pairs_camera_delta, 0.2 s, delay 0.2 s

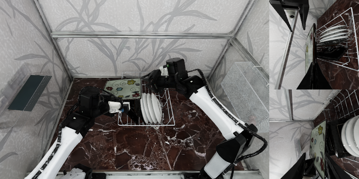R 56 -41 732, -74 -5 68, 44 71 54, 47. L -74 50 712, 60 -26 75, 9 96 26, 7. Camera 882, 1 -64 -77

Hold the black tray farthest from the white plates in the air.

R: position x=+0 y=+0 z=+0 rotation rx=+0.1 ry=+0.0 rz=+0.0 grip=-1 | L: position x=-6 y=-26 z=-9 rotation rx=+5.1 ry=-1.0 rz=-3.5 grip=-7
